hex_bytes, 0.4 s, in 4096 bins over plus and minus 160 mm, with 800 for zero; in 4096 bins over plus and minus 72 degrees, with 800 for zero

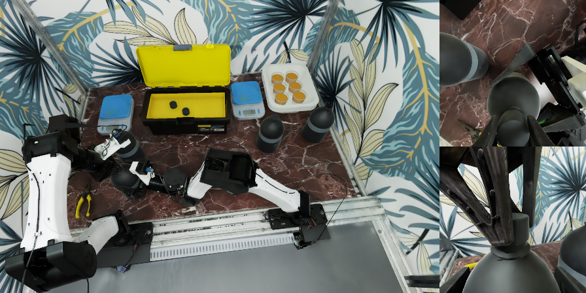R -339 715 321, -96 -20 19, 19 1 98, 87. L -342 654 320, 25 93 28, 72 1 -70, 29. Camera 852, -2 86 51, 100 2 0

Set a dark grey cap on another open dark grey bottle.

80080080080080080017B8048048007FF7F37FEBBA
